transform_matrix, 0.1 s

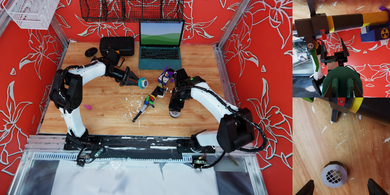R 214 -176 89, 7 23 -97, 96 -26 1, 76. L 305 16 154, -23 -92 -30, 93 -30 20, 26. Camera -154 -33 869, 46 0 -89, 2 -100 1
right matrix: 0.252 0.965 0.073 0.214 0.937 -0.262 0.231 -0.176 0.242 0.010 -0.970 0.089; gripper: 0.076
left matrix: 0.271 0.934 -0.231 0.305 0.237 -0.298 -0.925 0.016 -0.933 0.196 -0.302 0.154; gripper: 0.026

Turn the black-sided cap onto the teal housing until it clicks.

right matrix: 0.206 0.978 0.020 0.201 0.972 -0.207 0.116 -0.189 0.118 -0.004 -0.993 0.081
left gripper: 0.015
